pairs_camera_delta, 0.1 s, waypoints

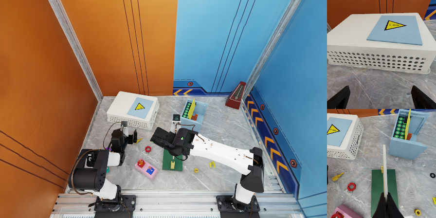R 56 132 751, 6 -8 99, 100 6 -6, 5. L -224 135 951, 5 -45 89, 99 10 0, 94. Camera 900, 0 -64 -77

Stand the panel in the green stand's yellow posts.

R: position x=+3 y=-1 z=-1 rotation rx=-1.3 ry=-1.8 rz=+1.6 grip=-5 | L: position x=+6 y=-2 z=-7
